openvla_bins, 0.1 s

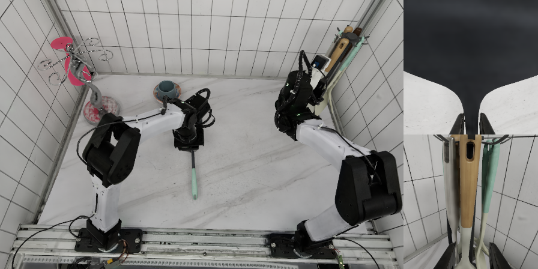R 371 -182 767, 73 -56 39, 68 62 -40, 30. L -34 54 909, 11 50 86, 99 -9 -8, 14. Camera 850, 2 -54 -84

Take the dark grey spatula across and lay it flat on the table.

128 128 128 128 128 128 79 126 131 130 126 127 130 0
